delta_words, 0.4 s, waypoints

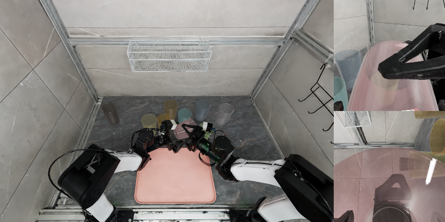R 80 593 371, -73 2 68, 1 100 -2, 76. L 68 601 372, 90 3 44, 44 -2 -90, 92. Camera 800, 0 77 64, 100 0 0

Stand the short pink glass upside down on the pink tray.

R down 1 tipaway 0 close 41 L right 5 up 9 away 3 tipaway 1 cw 1 tipright 1 close 59
